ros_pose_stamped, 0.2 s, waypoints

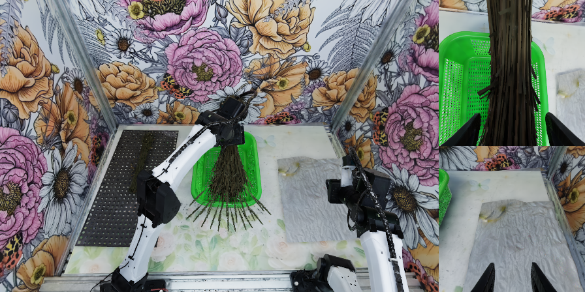R 252 -360 214, 80 -9 -59, -9 -100 4, 40. L 451 -28 226, 54 -24 -81, -10 -97 22, 72. Camera -134 60 865, 65 -5 -76, -6 -100 2
right_pose: {position: {x: 0.2519, y: -0.3598, z: 0.2141}, orientation: {x: 0.891, y: -0.030, z: 0.451, w: 0.037}}
right_gripper: {position: 0.0396}
left_pose: {position: {x: 0.4510, y: -0.0284, z: 0.2257}, orientation: {x: 0.951, y: -0.015, z: 0.285, w: 0.121}}
left_gripper: {position: 0.0722}

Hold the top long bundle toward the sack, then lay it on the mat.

right_pose: {position: {x: 0.2519, y: -0.3597, z: 0.2140}, orientation: {x: 0.891, y: -0.031, z: 0.451, w: 0.038}}
left_pose: {position: {x: 0.4525, y: -0.0285, z: 0.2280}, orientation: {x: 0.950, y: -0.014, z: 0.288, w: 0.121}}
left_gripper: {position: 0.0726}
